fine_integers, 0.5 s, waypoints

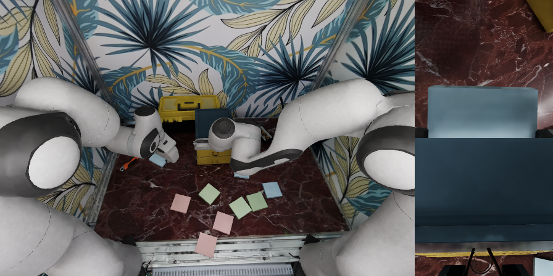R 432 7 185, 41 1 -91, 4 -100 1, 26. L 407 267 152, 0 0 -100, -52 -86 0, 74. Camera -67 64 872, 63 -2 -78, -1 -100 1
43171,706,18542,-30714,-683,-6515,2573,40725,26678,15171,-30264,8409,17,7394

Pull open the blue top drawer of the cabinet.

39457,169,18540,-30710,-677,-6503,2099,40725,26678,15171,-30264,8428,13,6961
